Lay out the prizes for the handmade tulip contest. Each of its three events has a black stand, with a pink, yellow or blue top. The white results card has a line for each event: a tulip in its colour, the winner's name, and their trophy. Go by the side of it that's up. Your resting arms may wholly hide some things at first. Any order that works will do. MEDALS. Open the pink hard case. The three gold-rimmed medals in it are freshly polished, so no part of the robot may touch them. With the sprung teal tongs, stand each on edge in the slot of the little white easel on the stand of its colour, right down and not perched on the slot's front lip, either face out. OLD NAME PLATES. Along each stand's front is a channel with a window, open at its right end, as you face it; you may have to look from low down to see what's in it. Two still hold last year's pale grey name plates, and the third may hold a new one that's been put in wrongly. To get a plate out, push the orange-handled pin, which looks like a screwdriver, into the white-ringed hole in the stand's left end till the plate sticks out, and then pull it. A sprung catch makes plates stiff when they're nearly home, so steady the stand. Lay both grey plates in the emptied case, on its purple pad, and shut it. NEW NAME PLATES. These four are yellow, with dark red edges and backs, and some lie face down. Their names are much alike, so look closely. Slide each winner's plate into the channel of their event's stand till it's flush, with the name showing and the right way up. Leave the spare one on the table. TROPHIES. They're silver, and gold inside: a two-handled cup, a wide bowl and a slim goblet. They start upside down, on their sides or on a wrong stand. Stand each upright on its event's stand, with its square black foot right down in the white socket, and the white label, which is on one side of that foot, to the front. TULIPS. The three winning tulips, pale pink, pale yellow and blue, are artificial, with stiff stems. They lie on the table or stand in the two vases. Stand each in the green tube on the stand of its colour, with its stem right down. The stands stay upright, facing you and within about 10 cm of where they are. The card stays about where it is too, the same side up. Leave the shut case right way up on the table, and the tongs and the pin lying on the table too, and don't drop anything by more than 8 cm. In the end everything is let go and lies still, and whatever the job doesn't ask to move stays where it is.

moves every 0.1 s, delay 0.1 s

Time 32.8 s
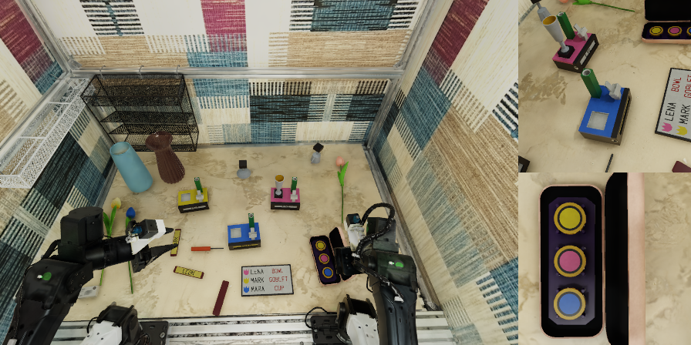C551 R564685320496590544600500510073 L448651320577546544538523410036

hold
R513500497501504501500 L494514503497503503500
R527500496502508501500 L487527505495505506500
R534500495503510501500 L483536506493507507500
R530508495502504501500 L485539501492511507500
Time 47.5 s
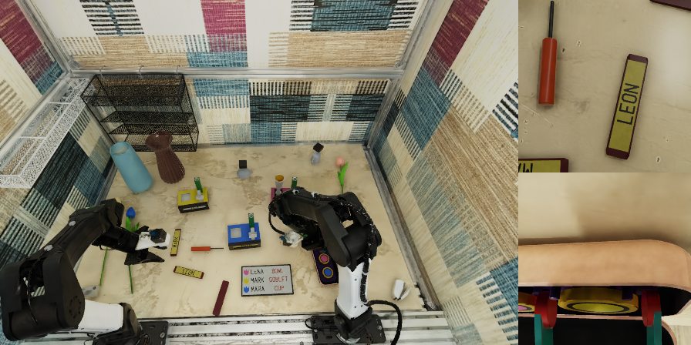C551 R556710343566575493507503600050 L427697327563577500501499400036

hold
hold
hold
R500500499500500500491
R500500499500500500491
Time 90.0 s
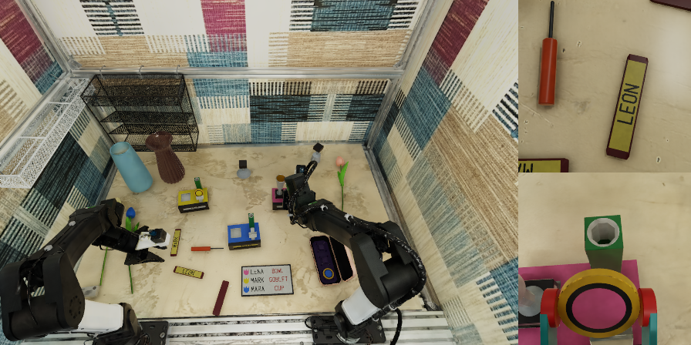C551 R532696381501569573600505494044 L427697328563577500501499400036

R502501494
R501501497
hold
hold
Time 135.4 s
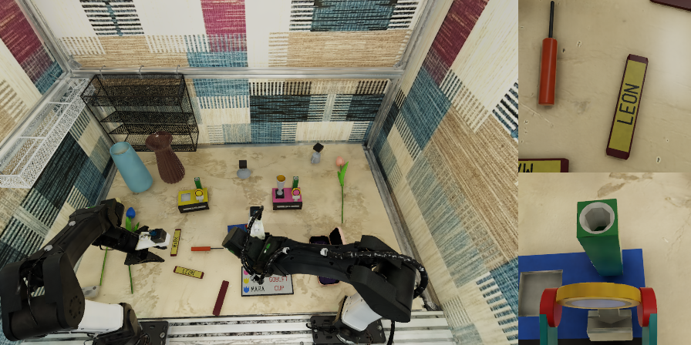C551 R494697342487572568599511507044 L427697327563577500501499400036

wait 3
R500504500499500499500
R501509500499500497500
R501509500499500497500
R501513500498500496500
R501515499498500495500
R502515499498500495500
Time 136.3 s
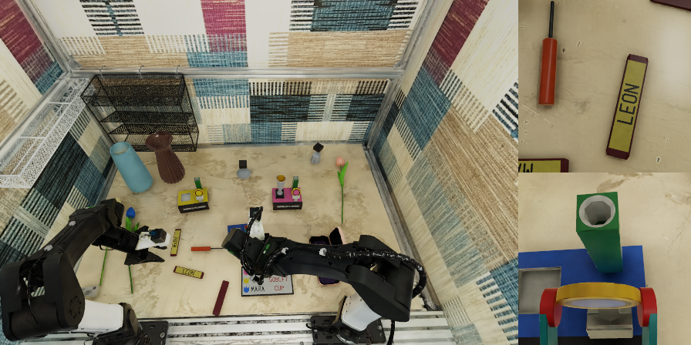C551 R494698342488572568599510507044 L427697327563577500501499400036

R502514500498500496500
R502513500498500496500
R502514501498500496500
R502515501498500495500
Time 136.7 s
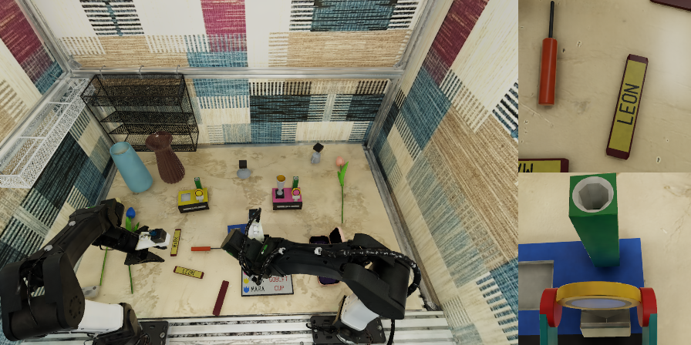C551 R494701341490574567599508507044 L427697327563577500501499400036

R502512501498500496500
R502510501498500497500
R501507501
R501507501
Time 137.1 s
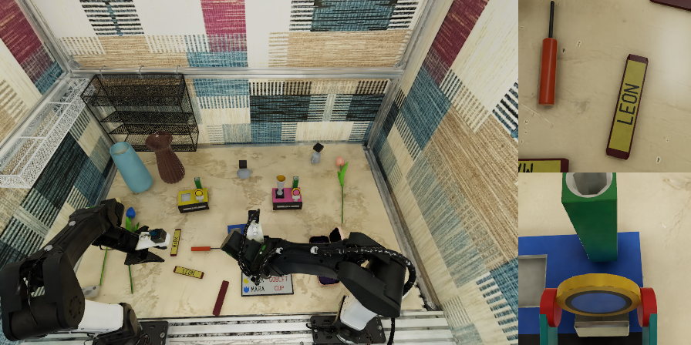C551 R495703341491574566600506507044 L427697327563577500501499400036

R501507501
R501507501
R501506501
R500503501
hold
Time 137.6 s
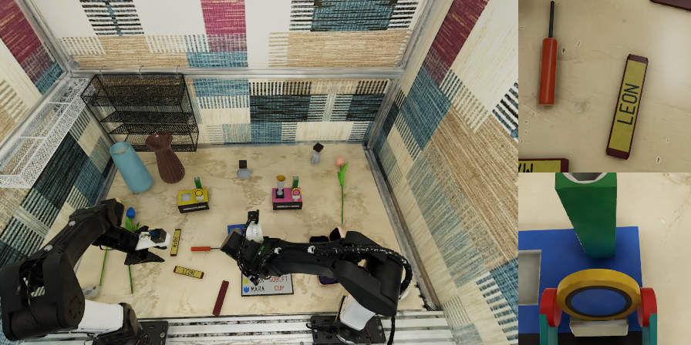C551 R495704341492575566600504507044 L427697327563577500501499400036

hold
R499500501500500500514 L505499498501502508500
R499500501500500500505 L511498496502503516500
R500496493 L519495492507502521500
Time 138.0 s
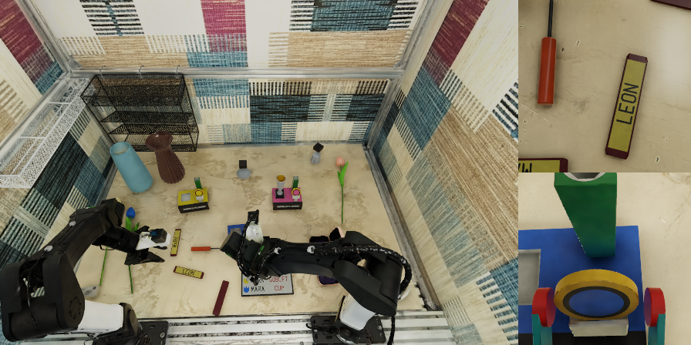C551 R495705341493575565600504507052 L428697327561579499500499400036

R500490485500500501494 L521494491510498524500
R505480482499501499500 L524495490513492520500
R510469480498503497500 L526496492515487516500
R511466487498504498500 L518498499513485511500
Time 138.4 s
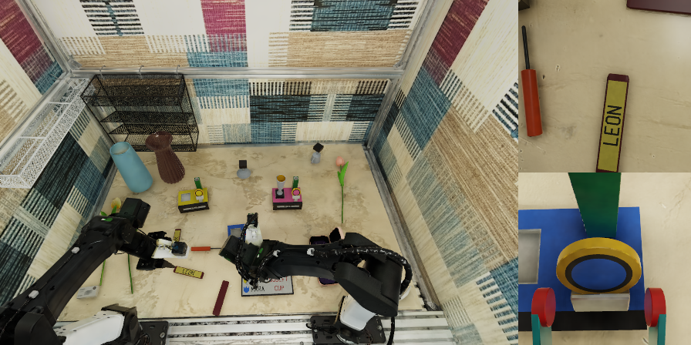C551 R495703337494577563600502508050 L440693319543590506489512401036

R521464493497506496500 L517496504514482505500
R533467495495506493500 L518495508515481501500
R541465496492507491500 L523493505517483498500
R534472497493506493500 L517492509515485497500
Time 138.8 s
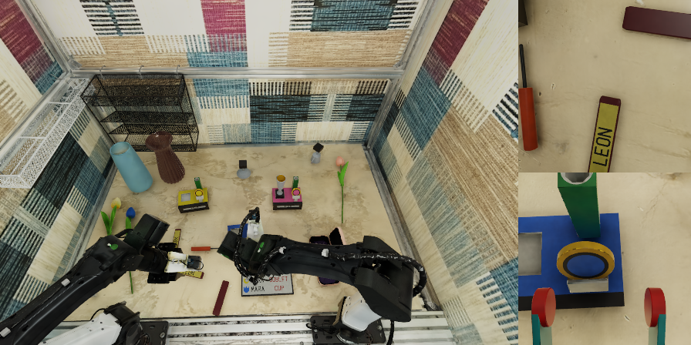C551 R500693336499579561600499503050 L447693314539590519495523403036

R537477495492505494500 L517491512514483494500
R542482492491503493500 L519491512514483491500
R549480492490504494500 L526489507516485488500
R536481493492502496500 L520488511514487489500
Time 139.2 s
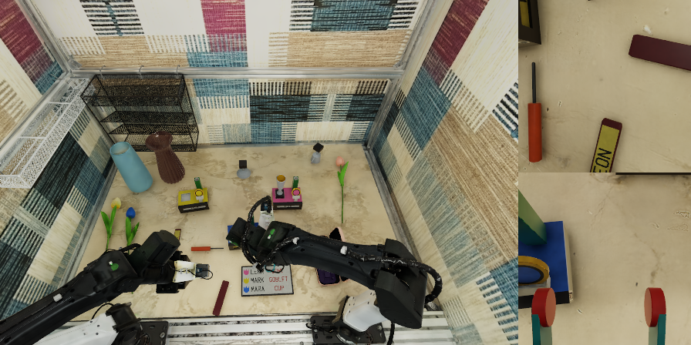C551 R511687337508583555600493496050 L453692311540587530503532405036

R535484492492501497500 L519486513513485486500
R538488492491500497500 L520486513512485484500
R546489492491501497500 L525486508513487482500
R536491492493500498500 L521486510511489484500
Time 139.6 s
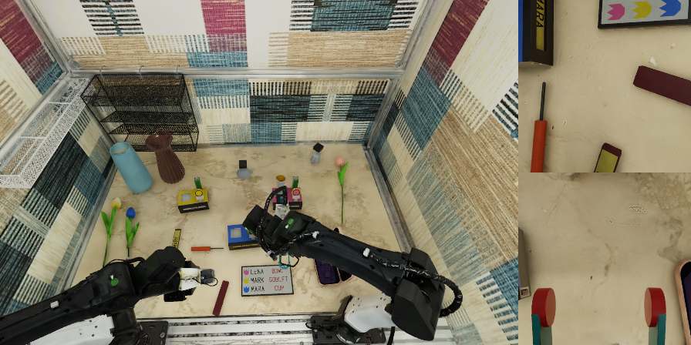C551 R520683337511586551599492493050 L457692310544581538511537408036

R536496489492499497500 L520484512510488482500
R540501489491498497500 L520484512509488480500
R548503489490499497500 L523484508509489477500
R536501489492499498500 L520484508508490481500
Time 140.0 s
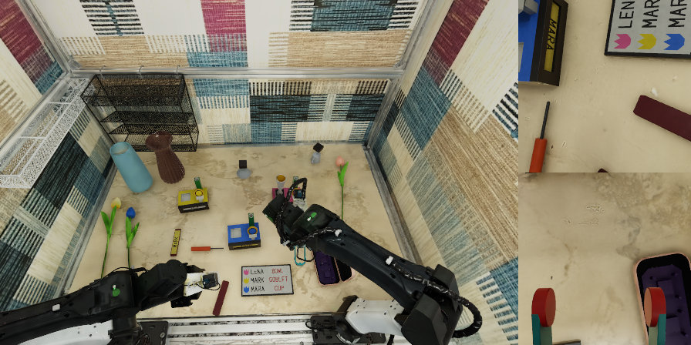C551 R532680338513588546599491489050 L461692309550574544519540411036

R532503488493497499500 L519483509507490479500
R534507489492496500500 L519482510506490477500
R543508490492498500500 L519484508506491476500
R530504491494497501500 L517482508505492479500
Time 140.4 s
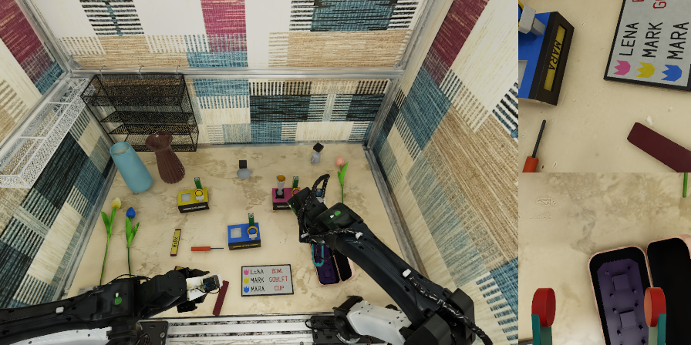C551 R545681337516590541598489486050 L465693307557566548528540413036

R525506491494495501500 L517480508504492478500
R527510491494495502500 L517480508503492476500
R537512492494497503500 L516484506503492474500
R524508494497495503500 L514483506503493478500
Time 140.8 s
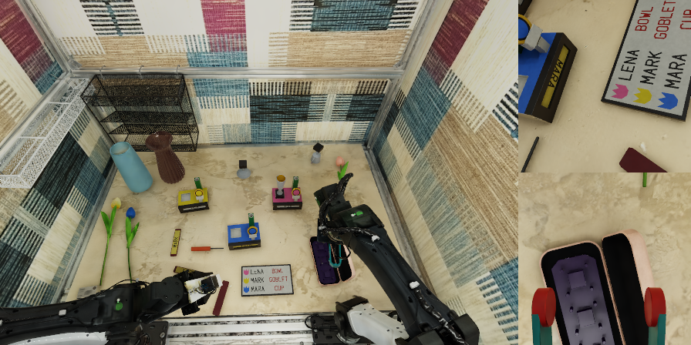C551 R558682336517592535598488483050 L468693307564558550536535414036

R520508497498493504500 L514480507502494477500
R521511499499493505500 L514478507501494475500
R532514499499496505500 L513481506500495473500
R520510500500494504500 L512482504500496478500
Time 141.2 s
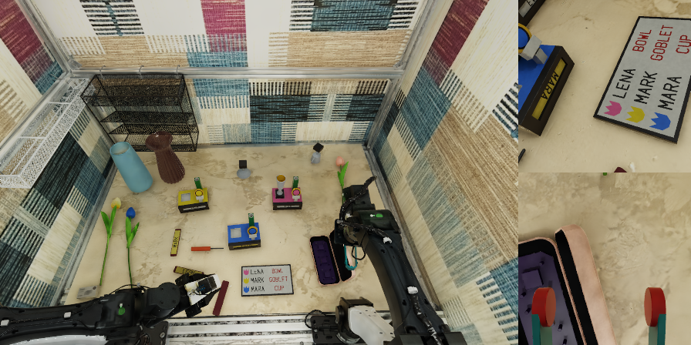C551 R570685335516594531598490481050 L470695306570550551543529414036

R516511502501492504500 L511478505501497482500
R518515504502493504500 L511474505502497485500
R528521503501496505500 L508478505502497487500
R519516503501495504500 L507481505502497489500
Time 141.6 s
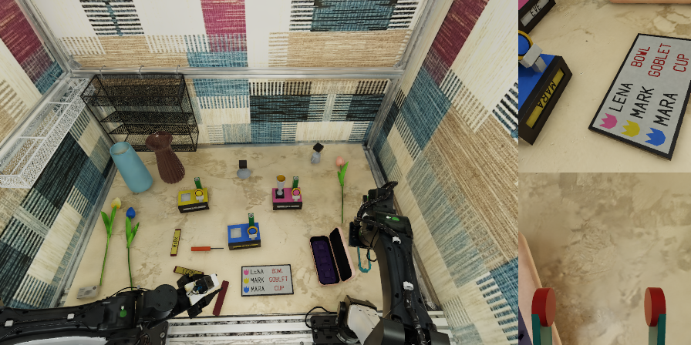C551 R580690334514594530598491480050 L471694306573544552546524414036

R516516506503494504500 L506483505502497490500
R517519507505494504500 L505485504502498492500
R525526505504497505500 L503489504502498494500
R517520505504496504500 L501493504501498496500
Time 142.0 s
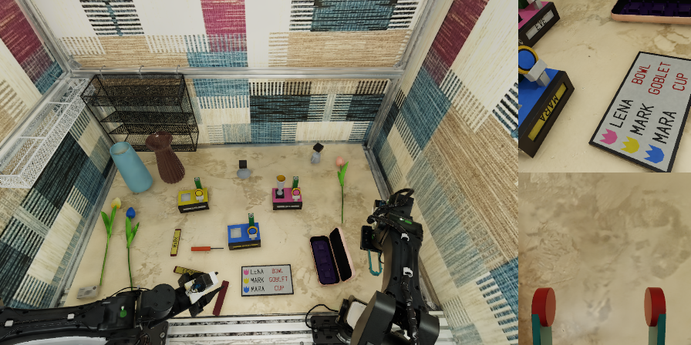C551 R589696333513595528597494478050 L473691307575539553548521415036

R514520509506495503500 L500496502
R514523510508496503500
R513524508507497503500
R511524507506498503500
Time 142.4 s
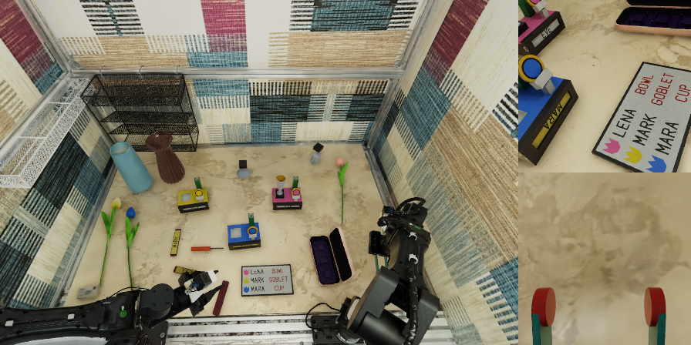C551 R597706333510595529597497477050 L473689308576536554550520416036

R508519510508497502500
R506518509508498501500
R503518507507498502500
R500516508506498502500
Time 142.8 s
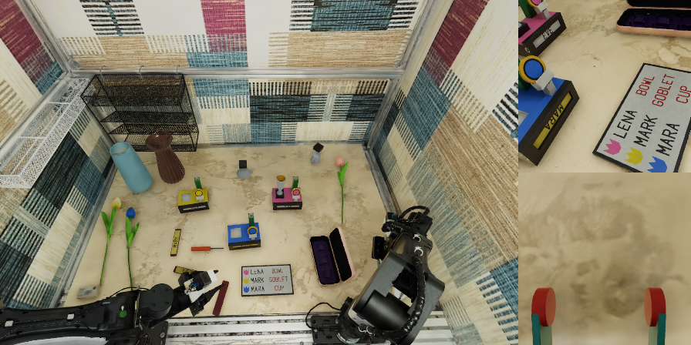C551 R601712333510595531597497477050 L473689308576536554550520416036

R498515508505498502500
R496516507505498501500
R495516505504498501500
R495511505504498502500
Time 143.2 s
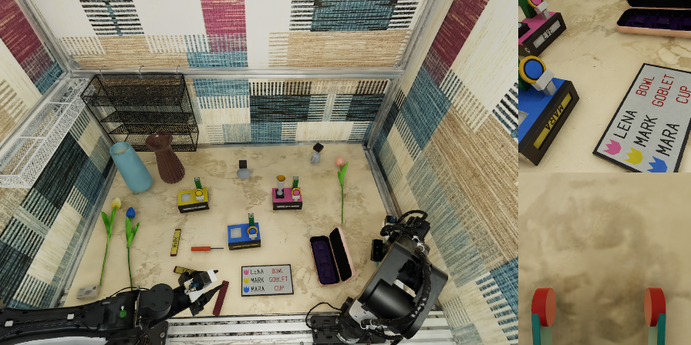C551 R602718334510594532597498477050 L473689308576536554550520416036

R495505506504498502500
R495500505504498502500
R494500503503498502500
R492501502502498503521
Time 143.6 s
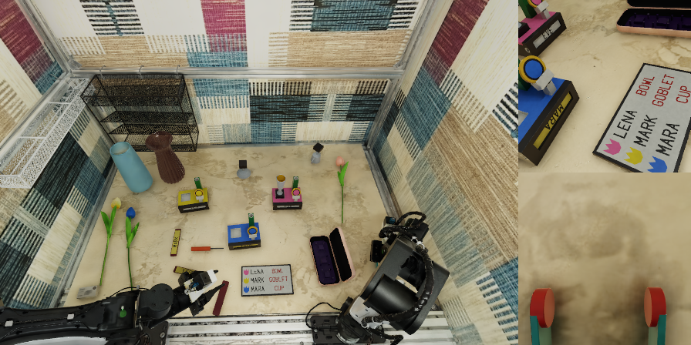C551 R602719335511594534597497477050 L473689308576536554550520416036

R492501502502498503521
R493501501502498503511
R495500501
R497500501
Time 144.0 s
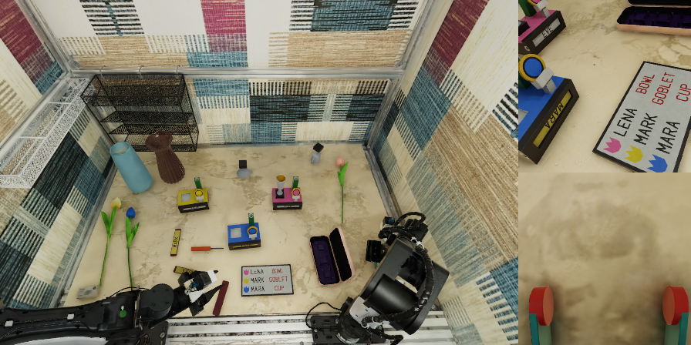C551 R601720335509593535598499478070 L473689308576537554550521416036

hold
R499492500
R500487500
R500482500
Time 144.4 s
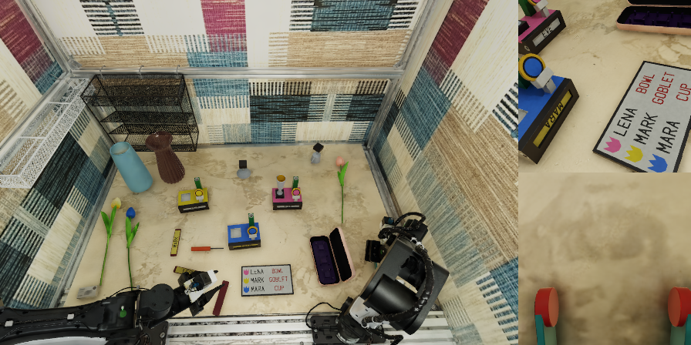C551 R600720335507593536598500479070 L473689308576537554550521416036

R502484501
R503484502
R502486501
R502484501
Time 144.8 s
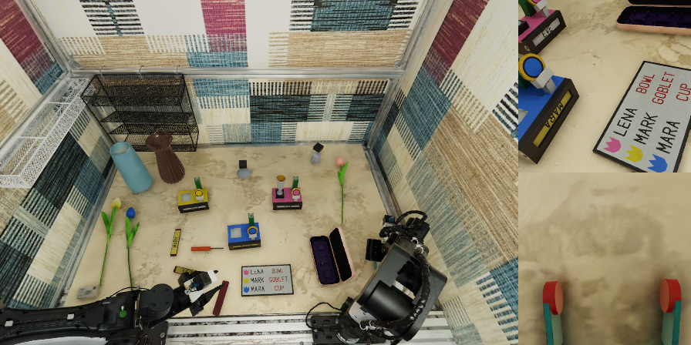C551 R600717335507593536598501479070 L473689308576537554550521416036

R503483502
R503483502
R503484501
R502487501
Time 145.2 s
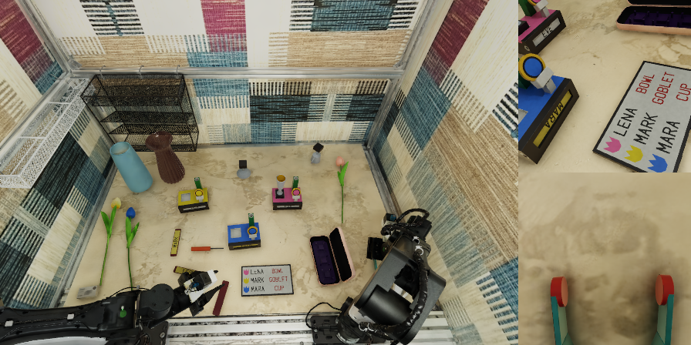C551 R600713335507593536598501479070 L473689308576537554550521416036

R503490501
R503492501
R503492502
R504492502
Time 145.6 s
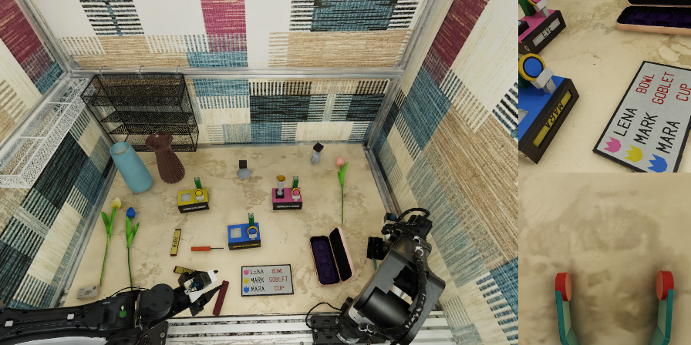C551 R599713335507593535598501479070 L473689308576537554550521416036

R504492502
R504492502
R503495501
R501498500
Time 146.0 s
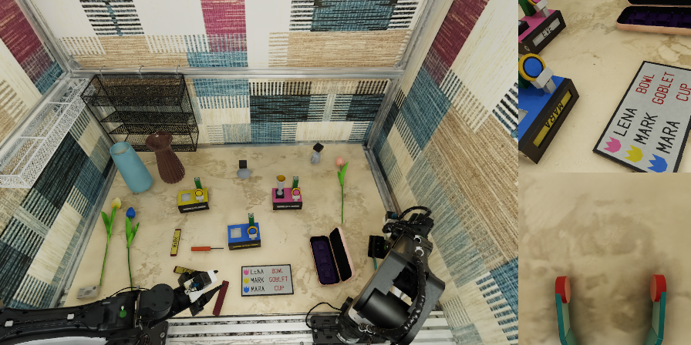C551 R600711335507593536598500479070 L473689308576537554550521416036

hold
hold
hold
hold
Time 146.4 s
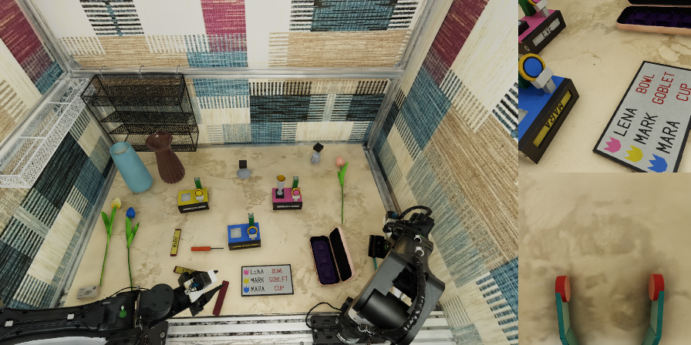C551 R600711335507593536598501479070 L473689308576537554550521416036

L494506512498504504500
L487513523495508508500
L484515526494510510500
L489516518492518511500
L495513513491524511500
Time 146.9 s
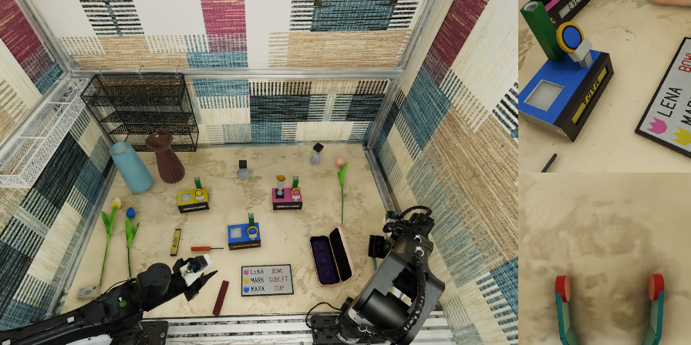C551 R600711335507593536598501479070 L466694318570545555552520417036

L497508511493524508500
L497507512493525507500
L495509512493526507500
L495505514495523506500
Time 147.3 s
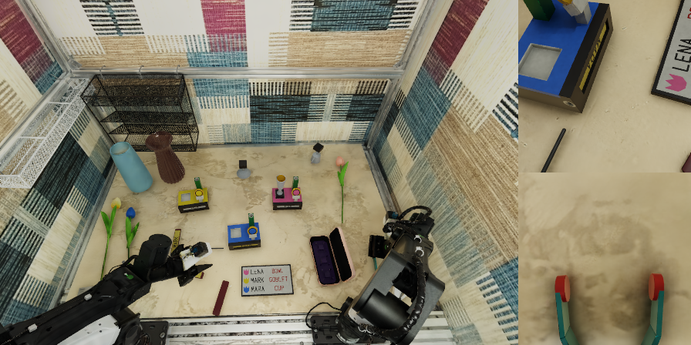C551 R600711335507593536598500479070 L461701326570561538538514409036

L492508516494521506500
L492509513494521506500
L490510514493519506500
L494506506495515504500
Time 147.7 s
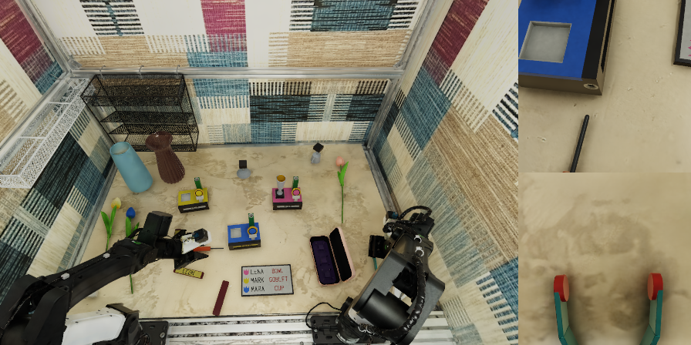C551 R600711335508593536598500479070 L457705335568570523523509403036

L495505501495513503500
L495505499494511503500
L494506504494509503500
L494505503494508502500
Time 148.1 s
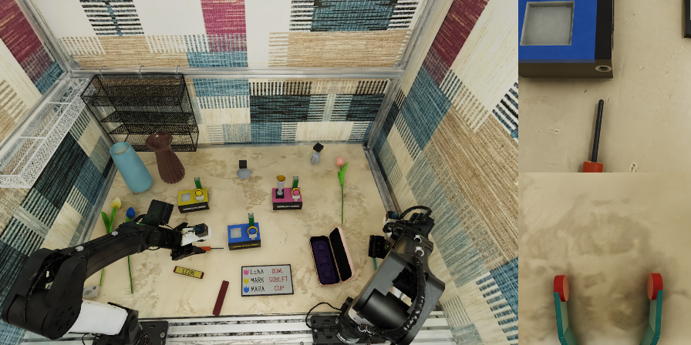C551 R600711335508593536598500479070 L454707340565575513512506401036

L495504500494507501500
L496503499494506501500
L497503499494506501500
L497503500494506501500
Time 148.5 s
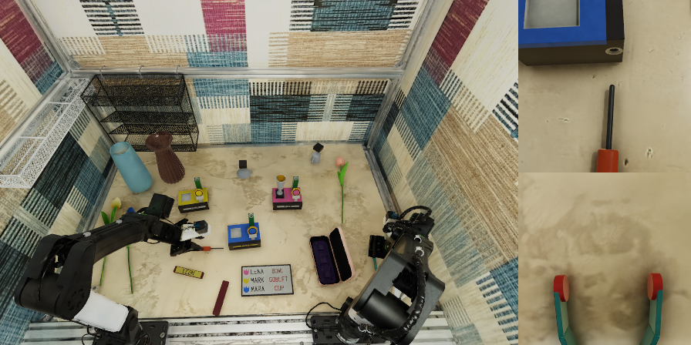C551 R600711335508593536598500479070 L452709342564577508508505400036

L496503501494505501500
L497503498495504500500
L498501496495502499500
L499501494496502499500
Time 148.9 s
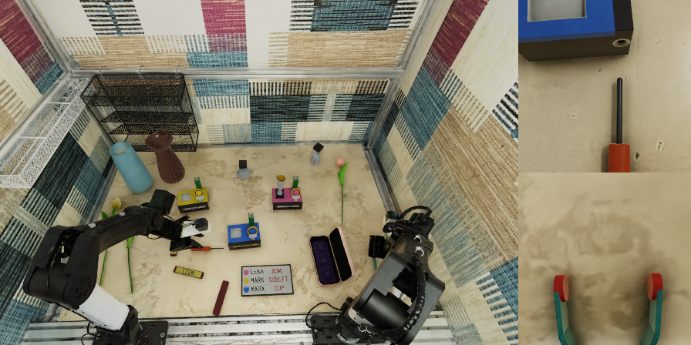C551 R600711335508593536598500479070 L451709343562578505504503400036

L500500495496501499500
L500500496496501499500
L500500496496501499500
L500500496497501499500
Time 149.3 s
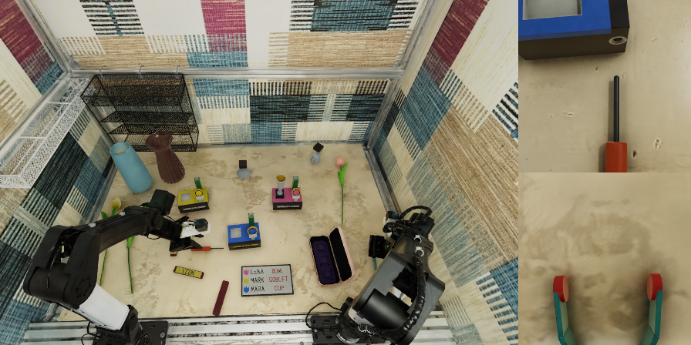C551 R600711335508593536598500479070 L451710343562578504503502400036

L501499497498501498500
L501499497
hold
hold
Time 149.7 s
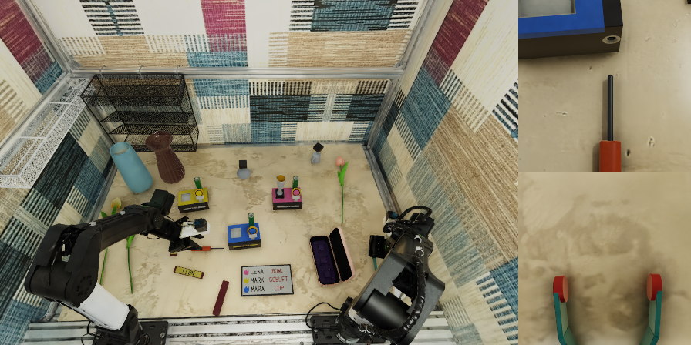C551 R600711335508593536598500479070 L451710342563578502503500400036

hold
hold
hold
R491488503501493501500 L501509499
R482476506502486501500 L501517498
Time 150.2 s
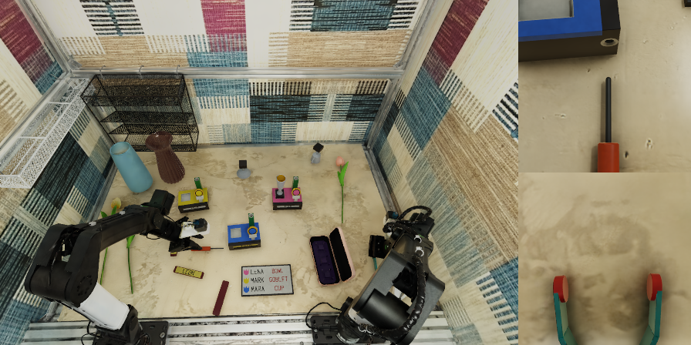C551 R600711335508593536598500479070 L451710342564577501502500400036

R481474506502484502500 L501519496
R471473508502481503500 L501520495
R462478506500479506500 L502517497
R459481504499480506500 L502515498
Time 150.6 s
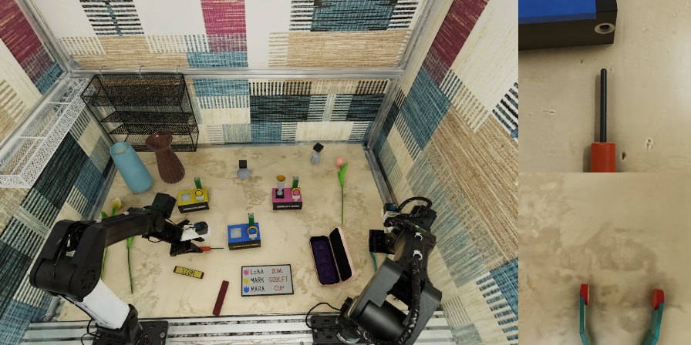C551 R597702339505592540600498491070 L451714341563577501502499400036

R457481505500480506460 L502514497
R455482505500481506460 L502513497
R452482507500481506461 L501513497
R451483508500482506481 L501510497
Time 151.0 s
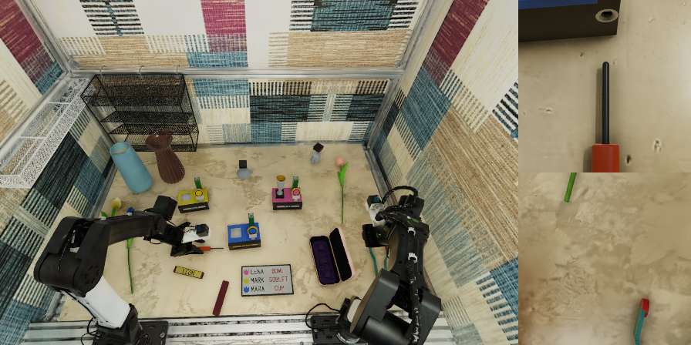C551 R585696342495591541599501511026 L451717342564577501502500400036

R452485508500483506491 L501507497
R452487508500484506500 L501505496
R464490504500489505500 L501504496
R464491505500489505500 L500504495
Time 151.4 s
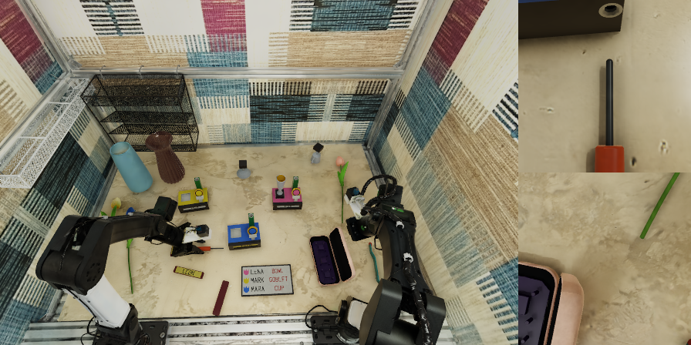C551 R570691347484590540595503532013 L451718342564577502502501400036

R462492507500489505500 L500505495
R454490510500487505500 L500504495
R465493508499490504500 L501502498
R466496508499491504500 L501501499499500501465
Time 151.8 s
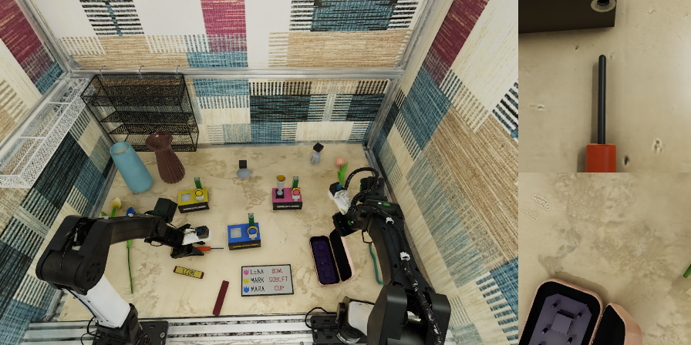C551 R560689350478589540590503543013 L451719341564577502503500400036

R464498509499490504500 L500500500499501501465
R456497512500488504500 L499500500500501501487
R466497512500491503500 L499500500500500501488
R467497513501492503500 L499493501500500501488
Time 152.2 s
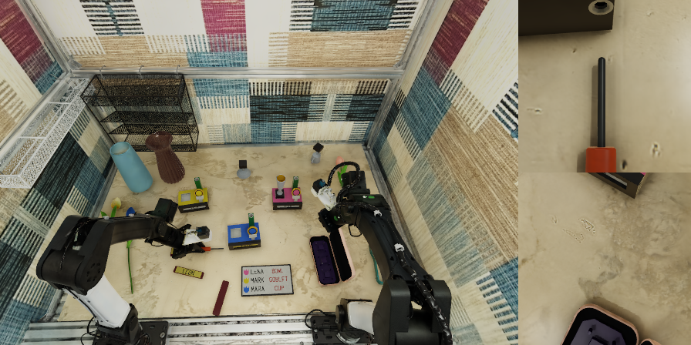C551 R549688353471589536585506553013 L452719341564577501503499400013

R464497514501491503500 L499487501500500501488
R456498516501488503500 L499480502
R466498514501491503500 L499479504
R467499514502491503500 L493474509
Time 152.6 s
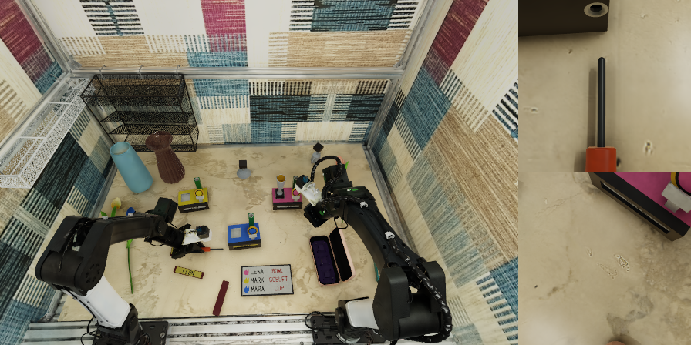C551 R537687357466588533578507562013 L452718340563577500503498400013

R464500513502490503500 L487471511502498500490
R455500515502488503500 L483468513502498500490
R464500513501490503500 L484472510502498500490
R465501513501490503500 L481474511
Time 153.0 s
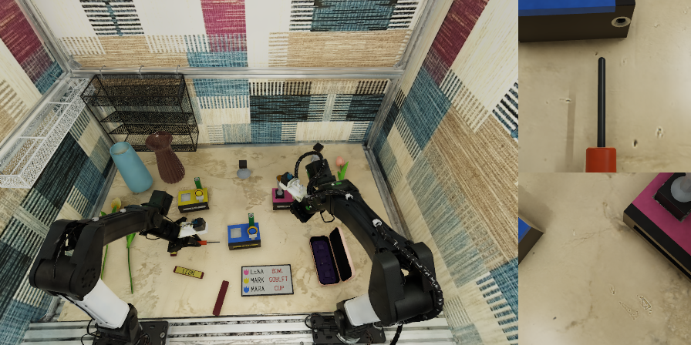C551 R526687360462587531571506570013 L449711344563578502505498400013

R462502514501489503500 L477475512501499500490
R454503514502486504500 L471473517
R462504510501489504500 L478479512
R464504510501488504500 L478483509499501499490
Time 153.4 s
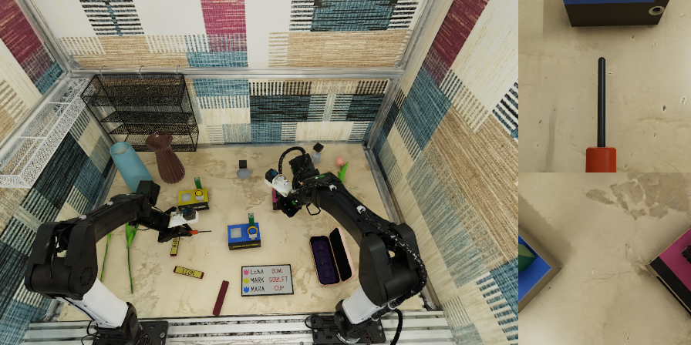C551 R514688365457586527563507578013 L440703351562578507509502400013

R461504512502487503500 L477486508
R453505514502485503500 L471483514498500498490
R461506509501487503500 L478485511
R463508508501487503500 L479487509499501498490
